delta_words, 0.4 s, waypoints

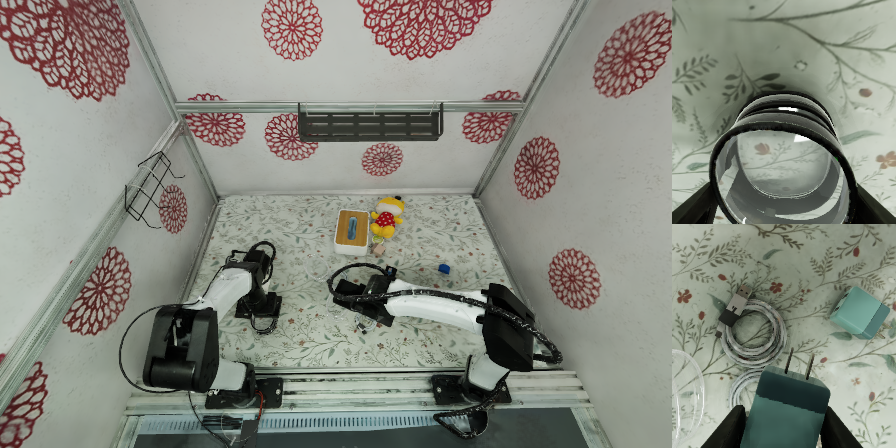R 126 785 337, 21 89 40, 89 -1 -45, 45. L -226 838 334, -1 100 -3, 100 1 0, 79. Camera 879, 0 77 64, 100 0 0

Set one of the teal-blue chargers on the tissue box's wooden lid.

R left 7 up 24 away 101 tipnear 2 ccw 9 tipright 1 close 12 L left 2 up 18 near 10 tipnear 2 cw 2 tipright 1 open 13
